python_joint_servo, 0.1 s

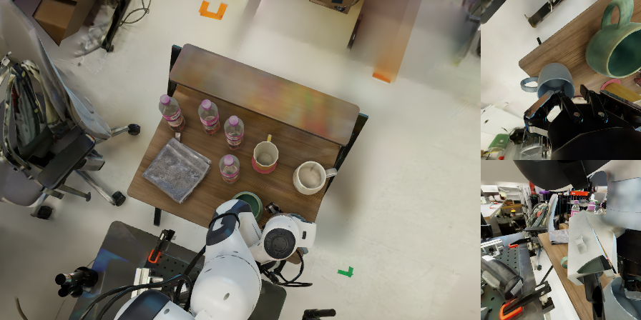R joints -19 30 4 -134 27 180 -11, 539 -177 86, 27 -5 -96, 50 86 10, 44. Camera 391 -90 1264, 22 10 -97, 40 -91 0
arm.servo_j([-0.326, 0.518, 0.066, -2.336, 0.466, 3.144, -0.195])
arm.gripper.move(0.044)

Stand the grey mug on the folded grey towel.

arm.servo_j([-0.337, 0.551, 0.076, -2.311, 0.466, 3.156, -0.200])
